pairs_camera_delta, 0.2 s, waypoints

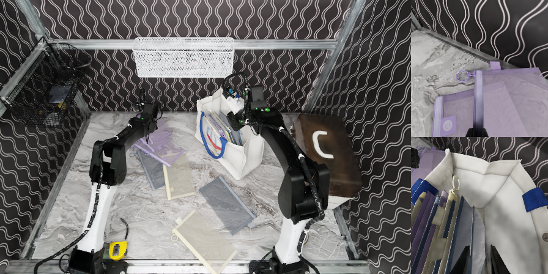R 103 -80 905, -34 -9 93, 80 -56 24, 25. L -312 -51 1146, -40 -5 92, 85 -39 35, 9. Camera 885, 0 -63 -78

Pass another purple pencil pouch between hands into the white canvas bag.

R: position x=-1 y=-1 z=-4 rotation rx=+1.1 ry=-0.6 rz=+0.0 grip=+1 | L: position x=+18 y=-8 z=-60 rotation rx=-0.1 ry=+1.5 rz=+1.8 grip=-9
